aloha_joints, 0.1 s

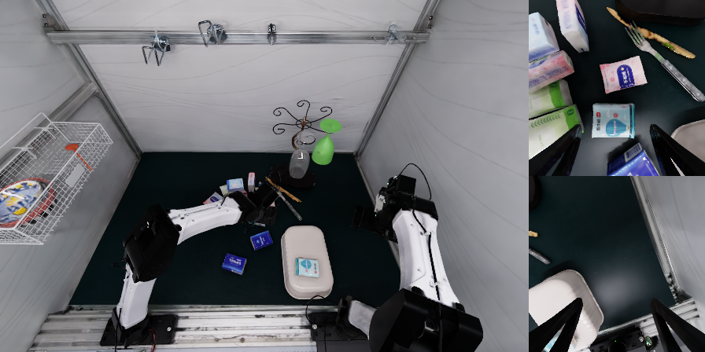R joints -24 72 63 -63 -1 0, 243 -410 167, 26 -11 -96, -41 -91 -1, 89. L joints -51 122 93 -35 -17 -34, 362 -48 66, 48 -12 -87, -22 -98 1, 88. Camera -55 -60 793, 64 -1 -77, -2 -100 0
[-0.882, 2.135, 1.618, -0.609, -0.304, -0.591, 0.99, -0.423, 1.265, 1.097, -1.104, -0.014, 0.001, 1.00]

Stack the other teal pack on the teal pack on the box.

[-0.882, 2.136, 1.595, -0.601, -0.302, -0.591, 1.00, -0.423, 1.265, 1.097, -1.104, -0.014, 0.001, 1.00]
